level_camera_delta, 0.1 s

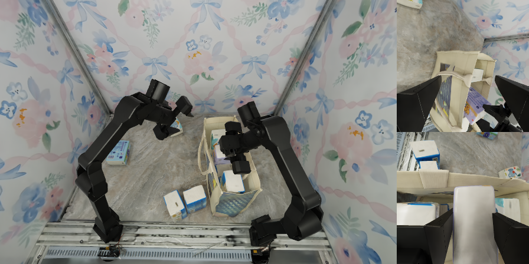R 110 560 358, -44 87 21, -10 -28 95, 41. L -50 516 470, 60 71 37, 66 -70 27, 84. Camera 867, 1 77 63, 100 -1 0

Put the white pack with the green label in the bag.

R500509512494503501459 L496509510501498504502
